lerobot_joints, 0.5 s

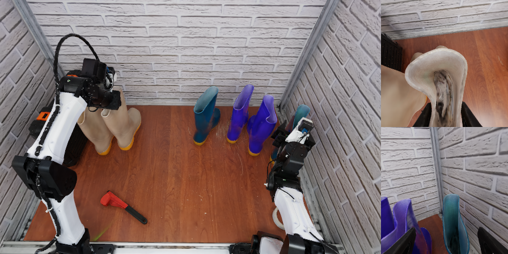R joints -13 62 32 34 14 4, 359 -437 297, 88 -47 3, -47 -88 -7, 78. L joints -9 112 126 -68 -1 -2, 480 234 291, 57 -7 -82, -12 -99 0, 35. Camera -114 -58 892, 62 -1 -78, 0 -100 1
{"right_j1.pos": -13.4, "right_j2.pos": 62.5, "right_j3.pos": 31.5, "right_j4.pos": 33.5, "right_j5.pos": 14.1, "right_j6.pos": 3.9, "right_grip.pos": 84, "left_j1.pos": -8.7, "left_j2.pos": 111.8, "left_j3.pos": 125.5, "left_j4.pos": -68.2, "left_j5.pos": -1.2, "left_j6.pos": -1.7, "left_grip.pos": 38}

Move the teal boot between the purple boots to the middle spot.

{"right_j1.pos": -12.4, "right_j2.pos": 70.0, "right_j3.pos": 32.8, "right_j4.pos": 45.0, "right_j5.pos": 19.5, "right_j6.pos": -2.0, "right_grip.pos": 83, "left_j1.pos": -8.7, "left_j2.pos": 112.1, "left_j3.pos": 125.7, "left_j4.pos": -68.7, "left_j5.pos": -0.9, "left_j6.pos": -1.5, "left_grip.pos": 0}
